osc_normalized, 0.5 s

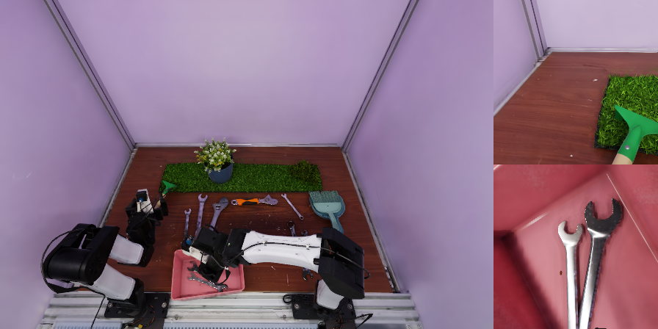R 87 73 102, -3 43 -90, 91 -37 -21, 20. L 344 335 115, 95 28 -14, 27 -96 -12, 93. Camera -132 -65 886, 65 1 -76, 1 -100 -1

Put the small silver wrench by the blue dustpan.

[-0.002, 0.020, -0.131, -0.002, 0.002, 0.002, 0.58, 0.000, 0.000, 0.000, 0.000, 0.000, 0.000, -1.00]
